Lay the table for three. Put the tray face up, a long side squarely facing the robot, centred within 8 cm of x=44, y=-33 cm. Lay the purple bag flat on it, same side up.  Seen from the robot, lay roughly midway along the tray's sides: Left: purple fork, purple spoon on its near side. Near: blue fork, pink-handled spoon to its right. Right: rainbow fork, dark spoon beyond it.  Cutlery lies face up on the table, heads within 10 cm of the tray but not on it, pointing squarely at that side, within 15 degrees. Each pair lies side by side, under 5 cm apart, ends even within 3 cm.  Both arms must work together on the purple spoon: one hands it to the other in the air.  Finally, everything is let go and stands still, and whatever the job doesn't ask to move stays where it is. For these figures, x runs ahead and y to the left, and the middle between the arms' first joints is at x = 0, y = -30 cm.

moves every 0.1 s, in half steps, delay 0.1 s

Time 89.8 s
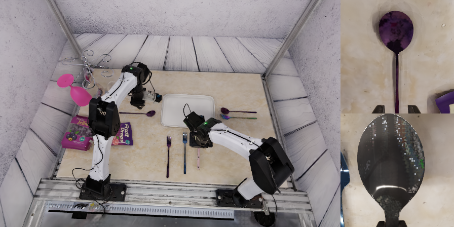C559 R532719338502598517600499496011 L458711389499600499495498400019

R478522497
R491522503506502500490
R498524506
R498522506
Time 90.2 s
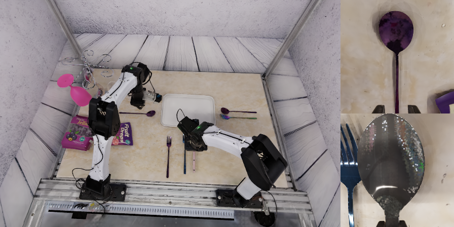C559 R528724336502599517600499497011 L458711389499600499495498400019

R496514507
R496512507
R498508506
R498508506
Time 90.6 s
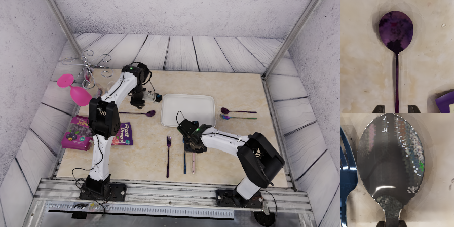C559 R528728337502598518600499497011 L458711389499600499495498400019

R499510504
R501508504
R501502504
R501496504
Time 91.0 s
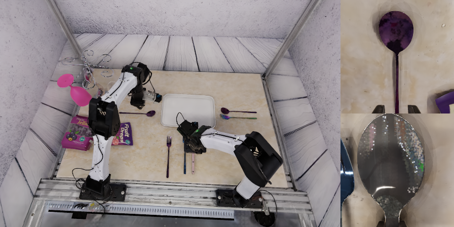C559 R528730337502598518600499496011 L458711389499600499495498400019

R501494504
R501494504
R501494503
R501494503
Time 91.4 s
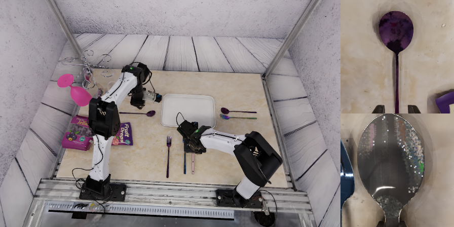C559 R528730337502598519600499496011 L458711389499600499495498400019

R499494502
R499494502
R500494500
R500496500500500500514 L496500472498484499500
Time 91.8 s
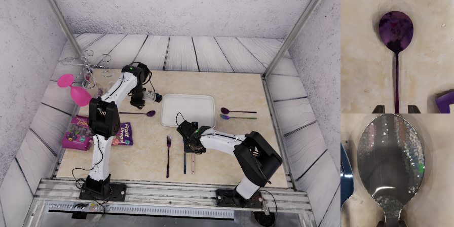C559 R528730337502598519600498496011 L458711389499600499495498400019

R499496502500500500514 L491500443497468497500
R497466501499500502512 L489496421495456494500
R497438501 L494488427502448492500
R492414506 L500488435505446491500
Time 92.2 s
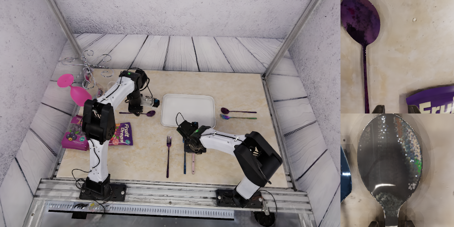C559 R528729337503598518600497496024 L455712377499600493508493401019

R490406505503498505500 L502496435503444490500
R469426505498498512500 L502502434501444490495
R453450502492496518500 L503504432501444490495
R431472505490494526506 L498502432501442490495
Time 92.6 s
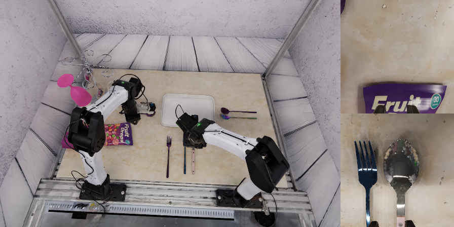C559 R525715340499598522600502497024 L453711363503600492533492406016

R417486510488492532506 L497500436503440490500
R408500511485492533506 L487500448504440489500
R401504515487492536500 L480502456504440489500
R395500519489492541504 L470504469502440488500
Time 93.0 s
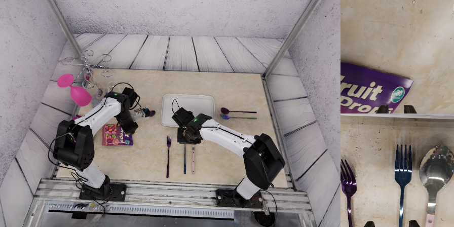C559 R515713341487598517599514499031 L451711350509599494557490418013

R393496521491490543500 L460508479501438490500
R392494524492490544505 L448510492501438490500
R390494524492490544500 L443510501501440490500
R387494525492490544505 L433510512503442490495
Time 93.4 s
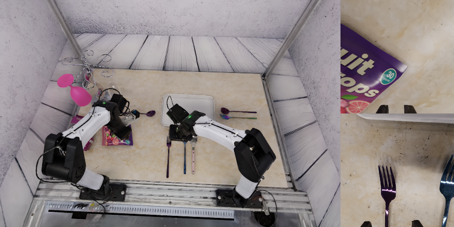C559 R502713345471595512596529501037 L443711344515599497578486439013

R388492523492488544500 L428510521505444491495
R387490525492488544500 L424512528505446491500
R387488525492488544500 L423512532505448491500
R387488525492488546506 L420514535507448490500
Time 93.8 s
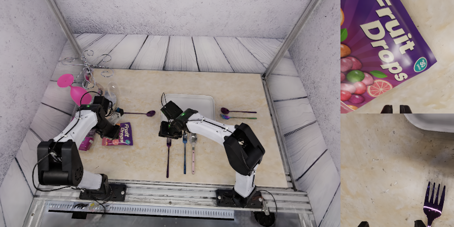C559 R488714348455589508589545502040 L431712345519598503592483464006

R390488524492486546506 L420516535505450491500
R390488522492486546506 L418524533505450491500
R390486522492486546500 L420530533503452490500
R388484521492484546500 L427544533505456491495
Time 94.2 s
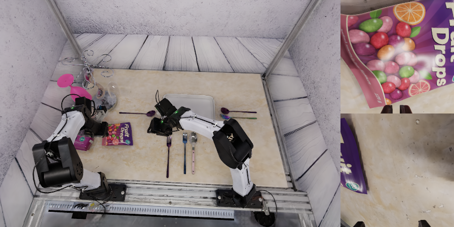C559 R474714352441580502580559503048 L417714349521597512598480490006

R388484521494484546500 L432556531504458493495
R391490520494484546505 L454574525504472495500
R396496517494484546505 L474586521503484497500
R423494511494486538500 L488568519504492499500
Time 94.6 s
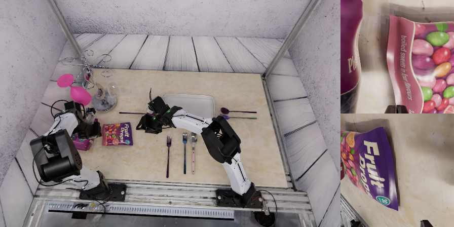C559 R460715356428569496569572503052 L408721350522596516597477509000

R434504509497488537500 L490540520504496499500
R443506507497488535500 L488516524506496502500
R443512509500490534500 L490510520
R454506506500490525500 L491510514
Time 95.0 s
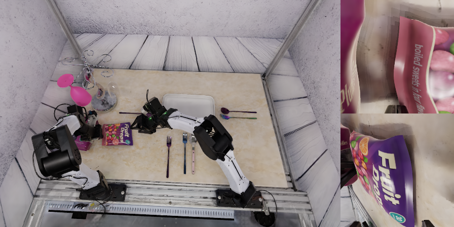C559 R452718357420560492560580502053 L408727351522596518597476510000

R466506502501492523500 L492510512
R472500502504492522500 L493508508
R476504503504492520500 L493504508
R482516498503492518500 L493498508
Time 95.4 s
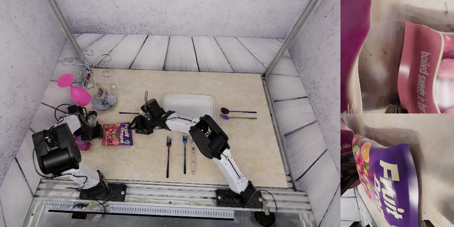C559 R448720358416554492554584502053 L408729352522596517597476511000

R485526495500492513500 L496496507
R487526494500492513500 L496496505
R490528491500492513500
R490526491500492513500
